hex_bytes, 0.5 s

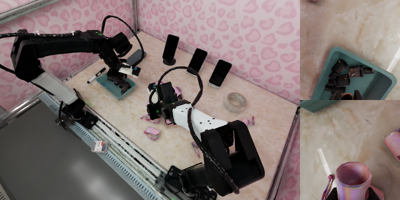R 11 659 415, -39 78 49, 88 16 44, 31. L -130 610 569, 25 96 11, -30 18 -93, 13. Camera 733, 0 81 58, 100 0 0

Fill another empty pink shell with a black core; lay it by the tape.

7C99A475B7F7A989A2FFF9EF7D77F08A6A4644AFFF
